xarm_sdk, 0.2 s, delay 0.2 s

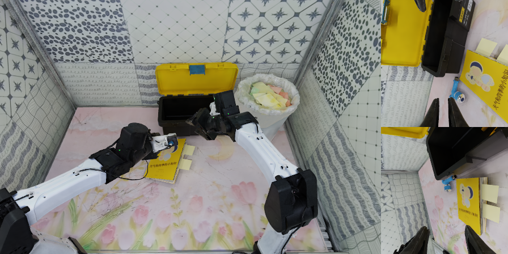R 420 -77 240, 45 64 -63, -24 -59 -77, 49. L 378 58 225, 80 -32 -51, -59 -24 -77, 11. Camera -111 -64 884, 63 0 -78, 0 -100 0
right.set_servo_cartesian([419.6, -76.6, 239.6, -129.2, -6.6, -29.8])
right.set_gripper_position(476)
left.set_servo_cartesian([378.3, 58.5, 225.2, -123.3, -22.4, -97.6])
left.set_gripper_position(103)

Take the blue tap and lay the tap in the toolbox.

right.set_servo_cartesian([401.1, -58.9, 240.4, -126.2, 11.6, -38.7])
right.set_gripper_position(531)
left.set_servo_cartesian([377.8, 58.8, 222.4, -123.8, -22.0, -97.7])
left.set_gripper_position(97)
